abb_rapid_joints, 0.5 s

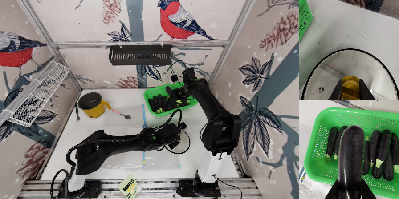R joints 6 110 103 -53 -15 -17, 473 -215 203, 46 31 -83, 47 -88 -8, 31. L joints -66 123 87 -6 -4 -3, 241 -218 100, 36 -65 -67, -88 -48 -1, 27. Camera -52 -58 795, 64 0 -77, -1 -100 -1
T_ROB_R: MoveAbsJ [6.1,110.1,102.9,-52.8,-14.6,-17.0], vmax, fine, tool0;
T_ROB_R: g_MoveTo 30.5;
T_ROB_L: MoveAbsJ [-65.8,122.5,86.7,-5.5,-3.5,-3.1], vmax, fine, tool0;
T_ROB_L: g_MoveTo 27.0;

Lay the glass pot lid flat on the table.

T_ROB_R: g_MoveTo 27.7;
T_ROB_L: MoveAbsJ [-68.9,129.5,99.0,-5.3,-0.8,-1.0], vmax, fine, tool0;
T_ROB_L: g_MoveTo 23.4;
